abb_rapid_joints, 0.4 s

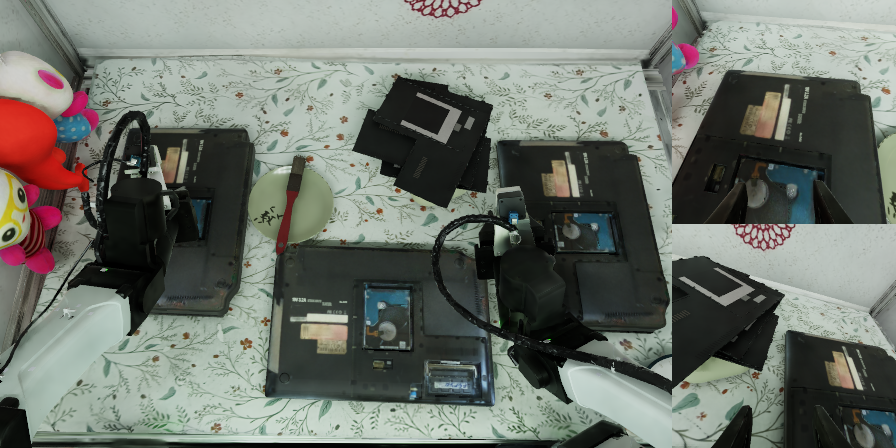R joints 24 77 20 31 31 -4, 346 -246 127, 92 -16 -35, -6 -96 28, 38. L joints -11 88 42 9 -13 -8, 411 266 117, 81 7 -59, 8 -100 -1, 42. Camera 54 23 821, 39 -2 -92, -5 -100 0
T_ROB_R: MoveAbsJ [23.9,76.5,19.8,31.5,30.9,-3.5], vmax, fine, tool0;
T_ROB_R: g_MoveTo 38.3;
T_ROB_L: MoveAbsJ [-10.8,88.3,41.9,8.8,-13.5,-8.4], vmax, fine, tool0;
T_ROB_L: g_MoveTo 42.1;

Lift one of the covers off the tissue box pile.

T_ROB_R: MoveAbsJ [30.2,75.1,23.9,21.9,40.0,-12.7], vmax, fine, tool0;
T_ROB_R: g_MoveTo 37.9;
T_ROB_L: MoveAbsJ [-18.5,96.9,59.3,-14.9,-12.7,-14.3], vmax, fine, tool0;
T_ROB_L: g_MoveTo 42.3;
